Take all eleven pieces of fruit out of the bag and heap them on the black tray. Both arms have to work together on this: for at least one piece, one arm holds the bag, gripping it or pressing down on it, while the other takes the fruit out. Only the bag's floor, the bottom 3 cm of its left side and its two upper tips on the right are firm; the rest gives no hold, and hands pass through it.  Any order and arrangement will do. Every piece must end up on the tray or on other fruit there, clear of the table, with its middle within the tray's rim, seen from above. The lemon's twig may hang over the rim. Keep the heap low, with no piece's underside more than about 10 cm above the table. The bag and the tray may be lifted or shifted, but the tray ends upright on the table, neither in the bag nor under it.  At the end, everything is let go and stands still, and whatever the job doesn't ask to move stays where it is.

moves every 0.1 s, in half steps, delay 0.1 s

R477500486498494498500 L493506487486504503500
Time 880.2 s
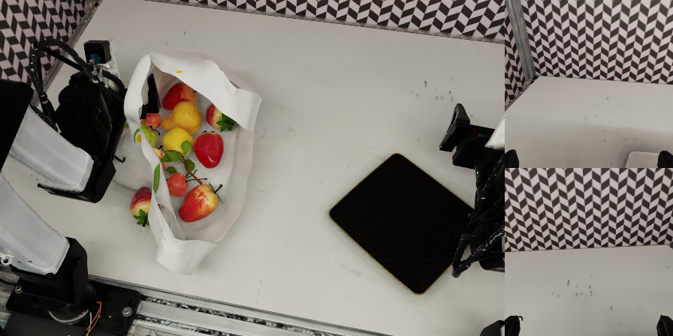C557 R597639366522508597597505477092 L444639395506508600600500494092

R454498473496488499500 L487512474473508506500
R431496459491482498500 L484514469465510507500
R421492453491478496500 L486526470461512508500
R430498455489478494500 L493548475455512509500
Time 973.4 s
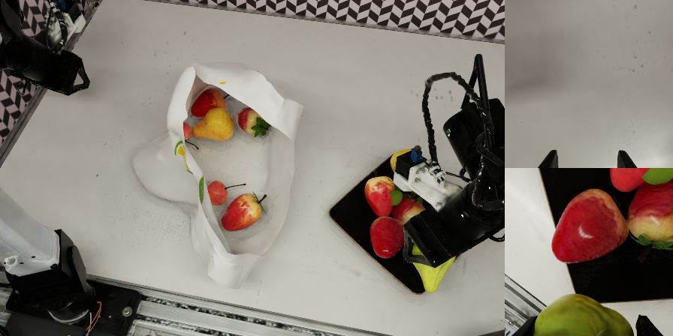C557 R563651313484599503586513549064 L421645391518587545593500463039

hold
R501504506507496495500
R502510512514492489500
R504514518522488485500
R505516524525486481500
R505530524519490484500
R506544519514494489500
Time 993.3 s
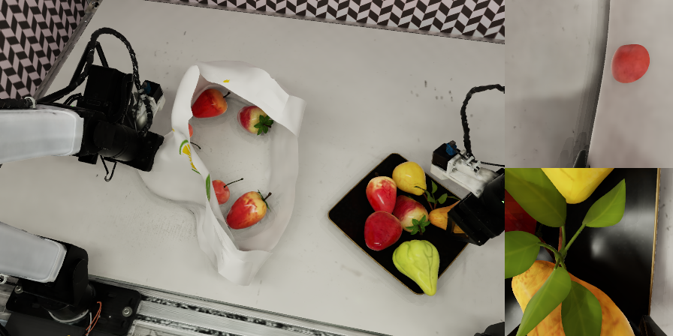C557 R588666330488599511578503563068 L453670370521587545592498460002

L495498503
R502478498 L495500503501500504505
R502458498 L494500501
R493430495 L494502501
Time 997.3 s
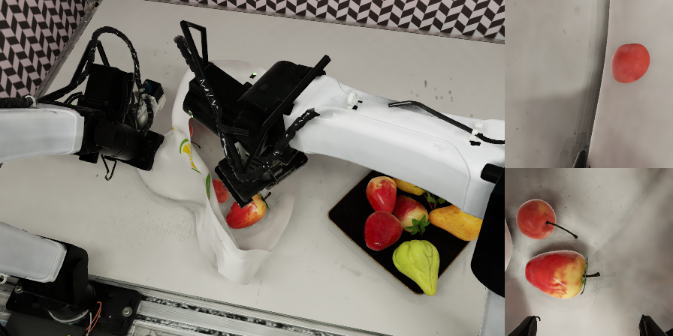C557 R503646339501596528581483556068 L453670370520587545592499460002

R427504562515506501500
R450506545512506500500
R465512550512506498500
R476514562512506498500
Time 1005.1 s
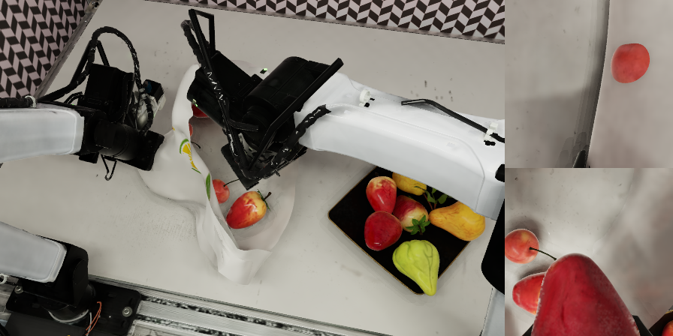C557 R506642344500592539584478551053 L453670370520587545592499460002

R555432489517498505500
R558432493516496507500
R566440495513496505500
R583448487511494504500
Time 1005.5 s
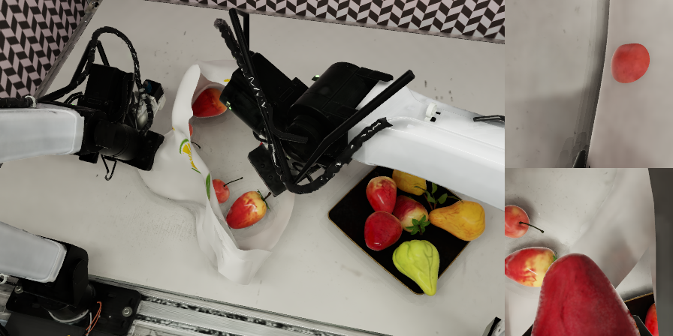C557 R515636340497591542583479552053 L453670370520587545592499460002

R561450490509494504500
R559452488509492506500
R565458487505490507500
R584466483503488505500
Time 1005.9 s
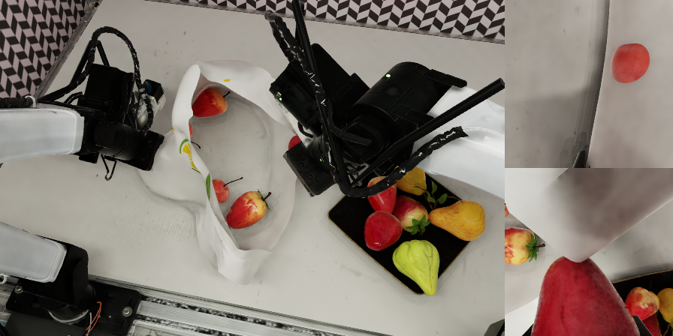C557 R526632338494590544582480554053 L453670370520587545592499460002

R563462489505490507500
R561468490504486507500
R565482491502484508500
R579492488498482509500
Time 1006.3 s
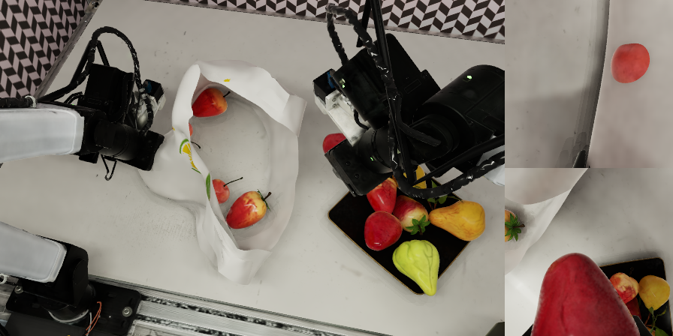C557 R538630336489590543581483556053 L453670370520587545592499460002

R560484492502484508500
R548488496504480509500
R551500500502476510500
R568512503500476510500
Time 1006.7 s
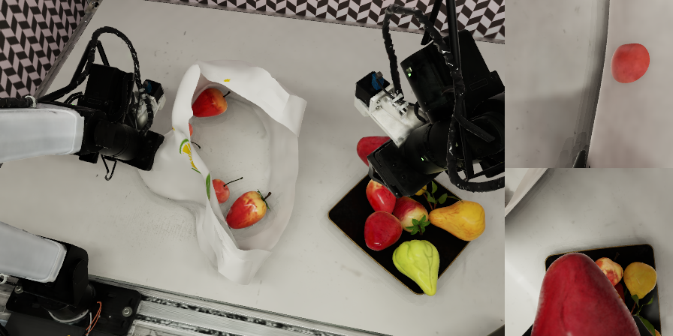C557 R550631336484590540580488559053 L453670370520587545592499460002

R548502505504480507500
R536502509506476509500
R535510513506474511500
R553522520505476513500
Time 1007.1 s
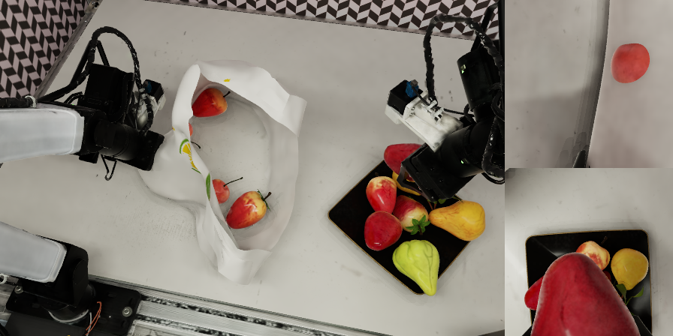C557 R561636337478591536577493564053 L453670370520587545592499460002

R538516517504480509500
R530520518504476509500
R528518519506476509500
R537522521506480511500
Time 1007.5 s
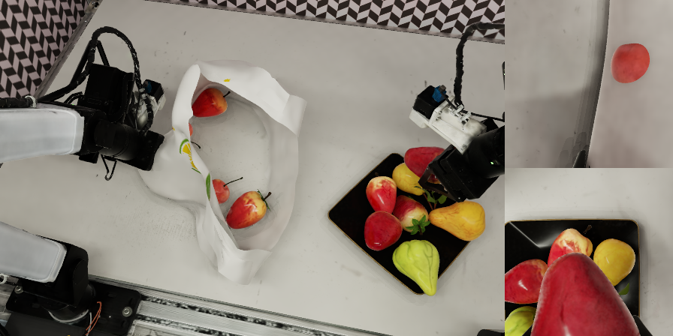C557 R570641339472590533573498568053 L453670370520587545592499460002

R534520518506484509500
R515506513507484507500
R509500513507486505500
R508500511507488505500
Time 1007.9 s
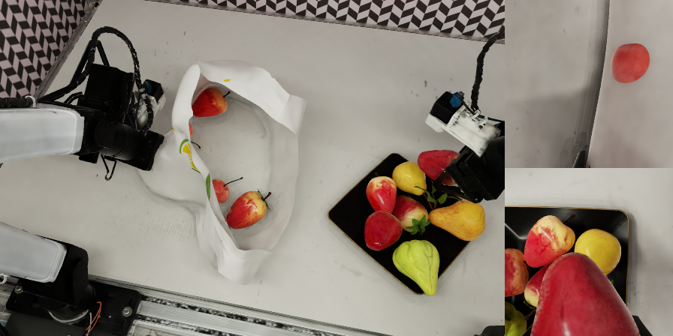C557 R576646342467589532570500571053 L453670370520587545592499460002

R514502509505492503500
R512502508503494504500
R509500506503494504500
R507500507501494504500
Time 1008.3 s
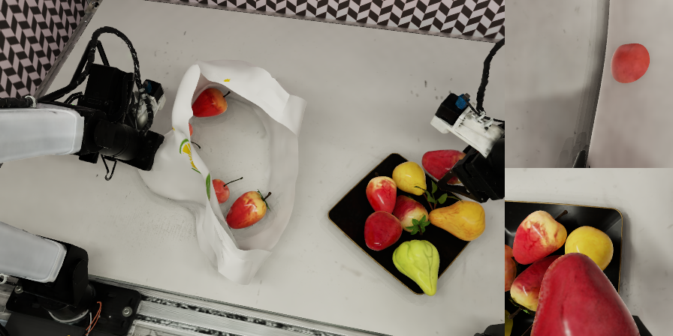C557 R579648343465588532568500573053 L453670370520587545592499460002

R507500507503494504500
R507498507503496504500
R503494505503496504500
R501490504
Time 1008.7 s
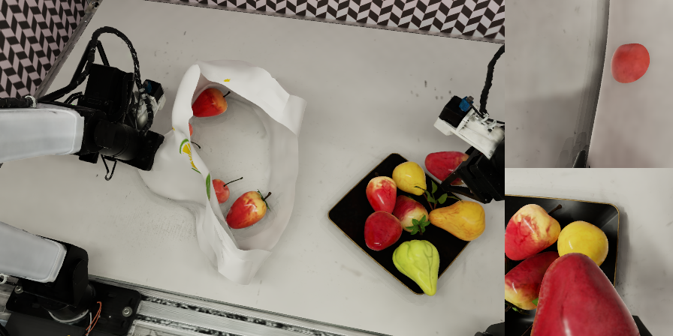C557 R581650344464588532567500574053 L453670370520587545592499460002

R496490501
R496488501
R496488501
R496488501
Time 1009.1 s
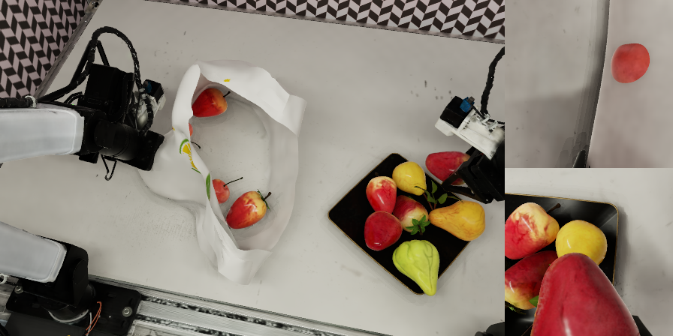C557 R581650344464588532566500575053 L453670370520587545592499460002

R496488503
R499488504
R501488504
R500492502
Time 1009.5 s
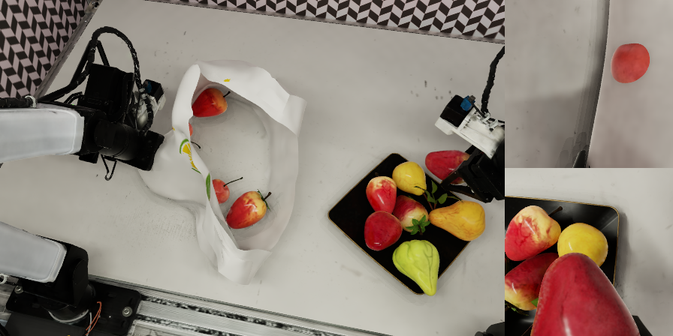C557 R581650344463587532566501575053 L453670370520587545592499460002

hold
hold
hold
hold
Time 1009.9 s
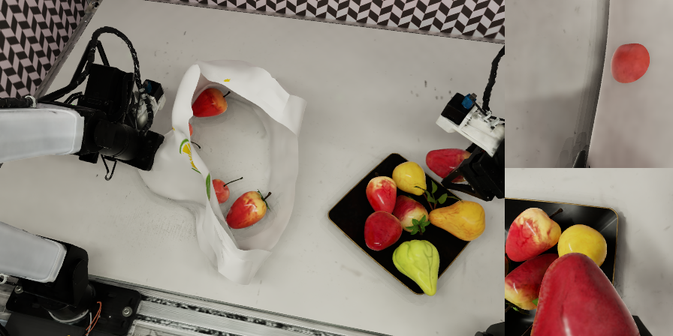C557 R581649344463587532566501575053 L453670370520587545592499460002

hold
R506486499494506491500
R511472494488514480500
R514486489482520471500
R514510481478526464500
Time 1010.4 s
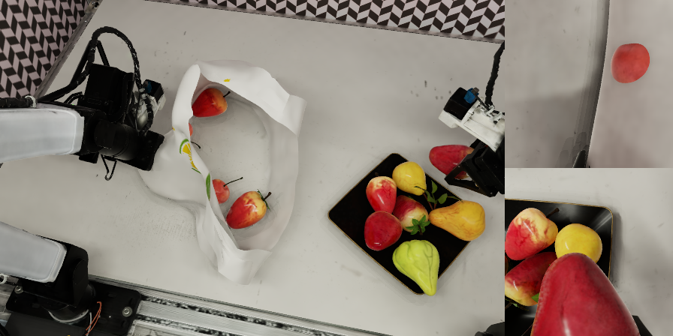C557 R582646345467589531568500573053 L453670370520587545592499460002

R514536477474530460500
R517546482475534458500
R520554486477536456500
R522566485477538456500
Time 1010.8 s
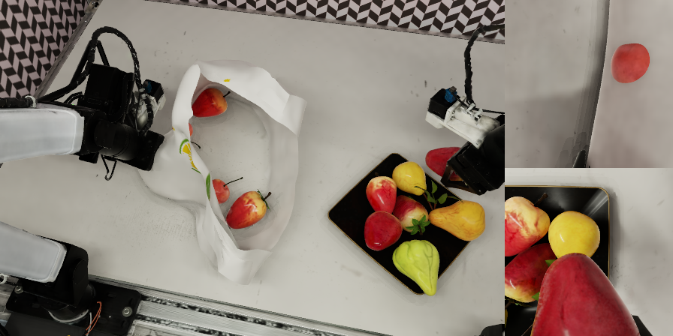C557 R581648343484596525574495567053 L453670370520587545592499460002

R524576489480534461500
R525580491485530466500
R524568495493522475500
R520554500498514482500
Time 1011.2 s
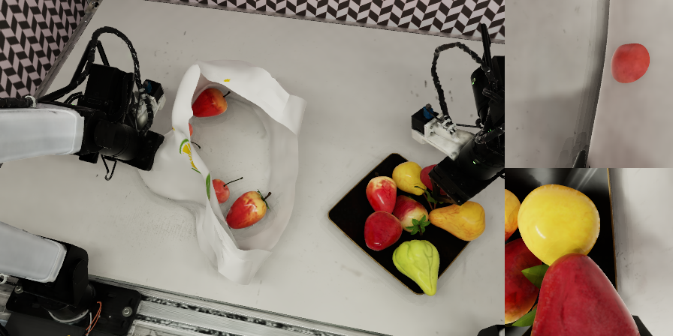C557 R582657342500599515581491558053 L453670370520587545592499460002

R516546499499508486514
R513540495496506489512
R509530496496504489507
R508516498500504490500
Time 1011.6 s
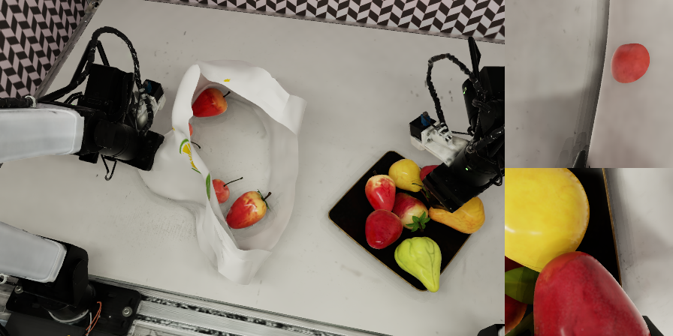C557 R583662342504599515582488555065 L453670370520587545592499460002

R507512496500502490500
R507512495498502492500
R504490491497502495500
R502466491
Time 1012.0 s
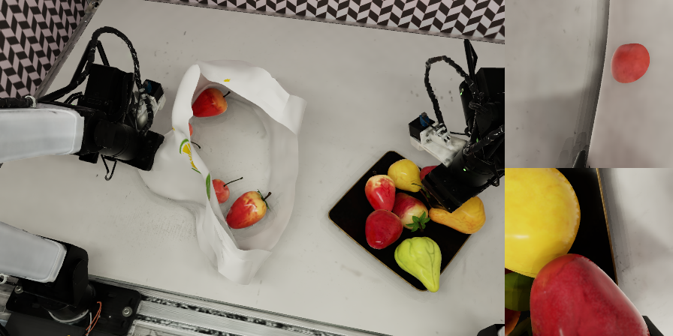C557 R584663342506599515583486555065 L453670370520587545592499460002

R482434483498494498500
R464402481498486502500
R439408471501478504500
R427428462497474507500
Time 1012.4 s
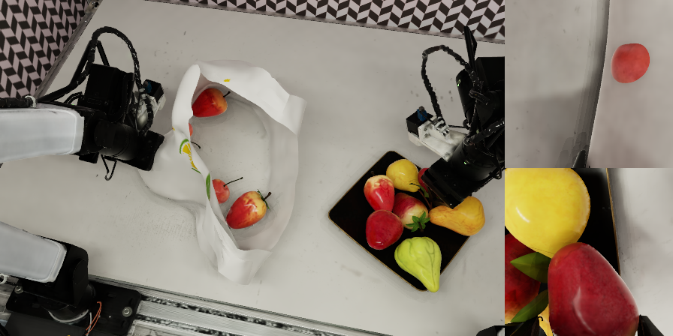C557 R581655341507599515580485558065 L453670370520587545592499460002

R420456449491472508500
R443472458491480508500
R440472467494480511500
R433472471496476513500
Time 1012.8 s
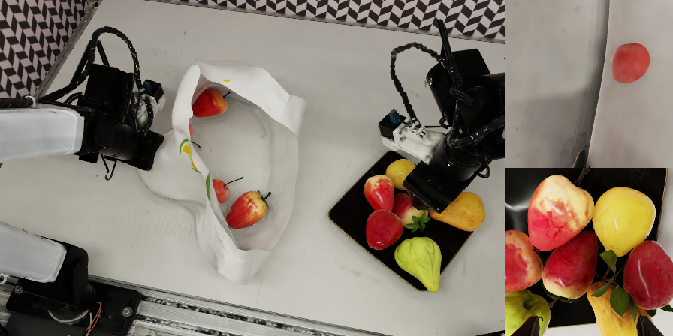C557 R570650336504599512571489570065 L453670370520587545592499460002

R418470469499472515500
R411474471499468515508
R411478471497468515508
R420482477497470515505
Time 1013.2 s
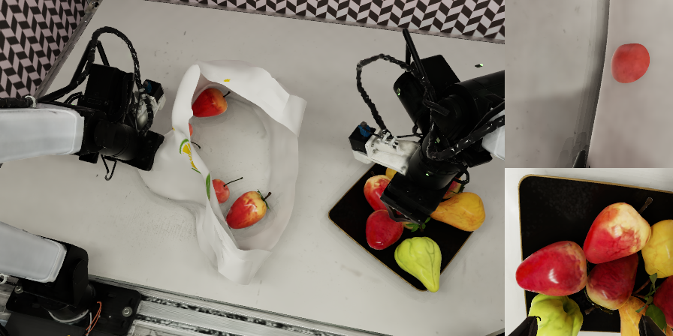C557 R558649331499600510559493581069 L453670370520587545592499460002

R418490480495470515505
R414498480493468516505
R420500486493468514500
R415502493495466515500
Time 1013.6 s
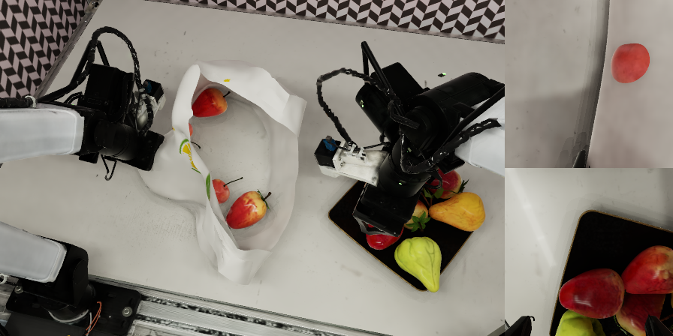C557 R546649327493600506545498589076 L453670370520587545592499460002

R408500500497464517500
R413500503497466517500
R408500510497464517505
R408500519495464517505
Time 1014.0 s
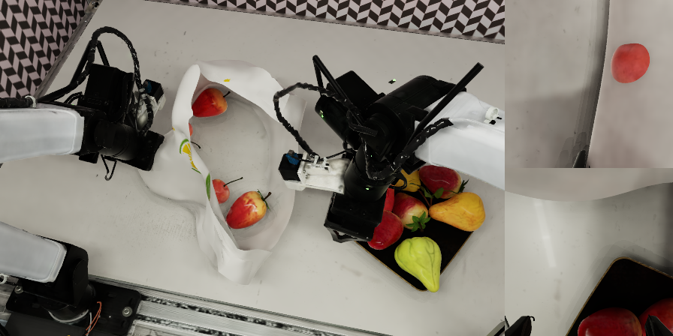C557 R534652326489599501529503596077 L453670370520587545592499460002

R407500523495464517500
R407502527495464517500
R414500528495466517500
R422498526497468515500
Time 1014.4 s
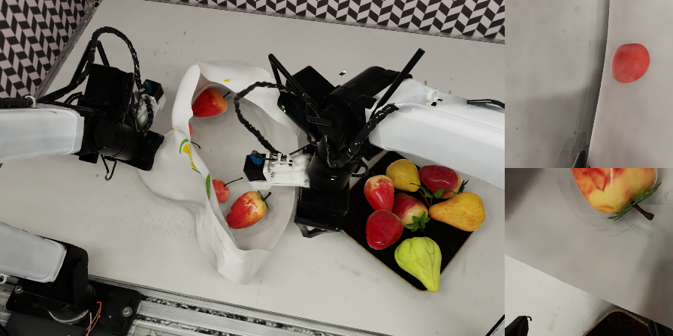C557 R521654330484599496514506599080 L453670370520587545592499460002

R433496520497472515500
R453494509496480511500
R462494506496484509500
R464494505496486509500
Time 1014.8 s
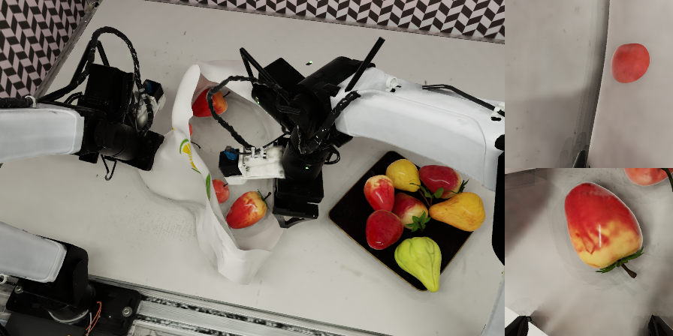C557 R513655334481598494503507600080 L453670370520587545592499460002

R466494505495486507500
R470496502493488507500
R473496499493488505500
R475494499493488505500
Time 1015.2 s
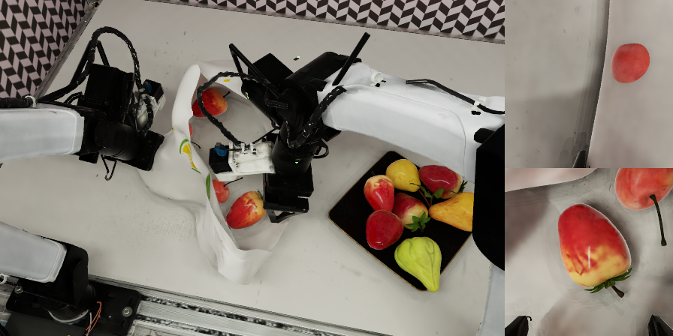C557 R509656337480598493499507600080 L453670370520587545592499460002

R475494497493490505500
R475494497493490505500
R480494494493492505500
R486494493495492505500
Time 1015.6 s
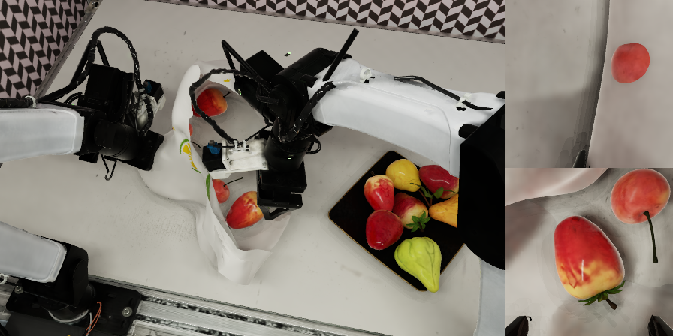C557 R506656338479597492496507600080 L453670370520587545592499460002

R490494490495494505500
R492494489495494503500
R492494489495494503500
R492494489495494503500
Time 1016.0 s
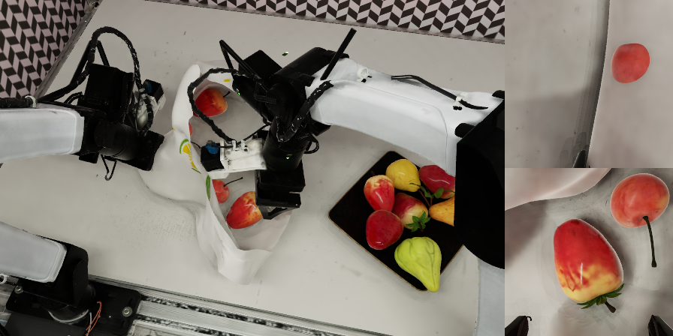C557 R506656338479597492495508600080 L453670370520587545592499460002

R493494493495496505500
R495496495
hold
hold
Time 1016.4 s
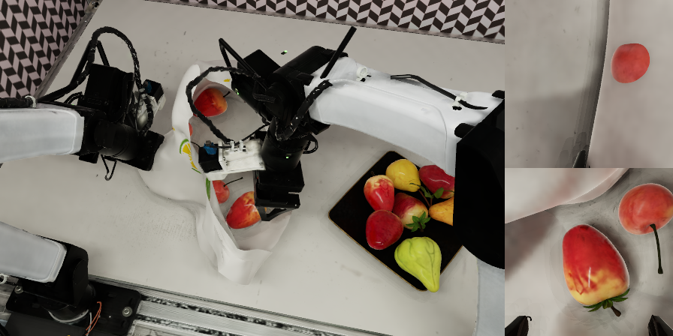C557 R504655337477597489493510599080 L453670370520587545592499460002

hold
hold
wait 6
R491510508502500498500
R482520512
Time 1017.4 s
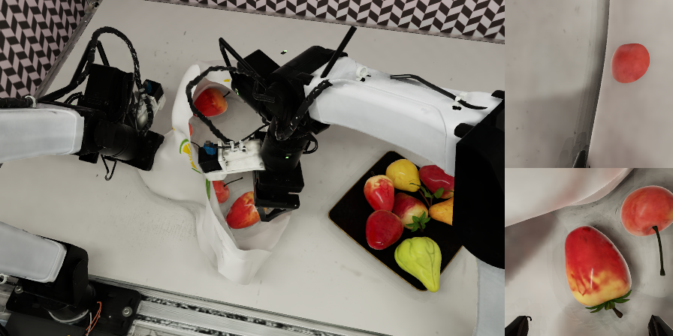C557 R504655337477597488493510599080 L453670370520587545592499460002

R482528510
R486532503
R485542497
R482556493
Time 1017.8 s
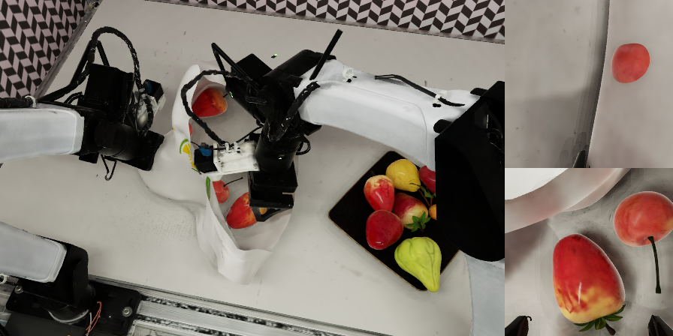C557 R502659338477597488492510599080 L453670370520587545592499460002

R485564489
R487564488
R491546494
R493530497
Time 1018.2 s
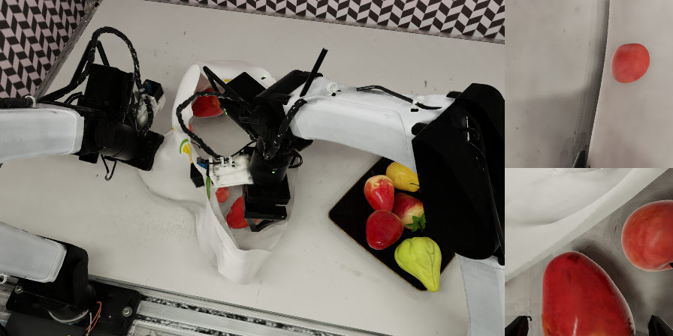C557 R500667337478597487492511599080 L453670370520587545592499460002

R496520499504502499495
R499516496504502499495
R503516493502502498490
R504514491501502496490
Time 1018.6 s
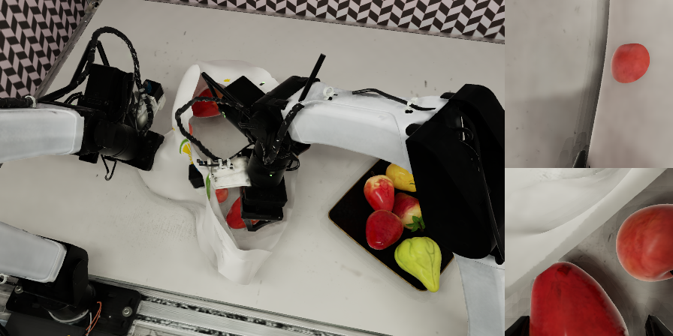C557 R499668338476597489492509599074 L453670370520587545592499460002

R502510491501502496490
R502510491501502496490
R503508493501500496490
R504504497502500498490
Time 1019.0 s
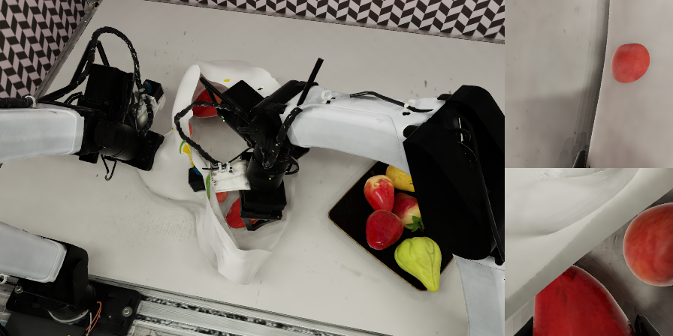C557 R499669337477597489493509599061 L453670370520587545592499460002

R504504499502500498490
R504504499502500498490
R504502499502500498490
R504504499500500498495
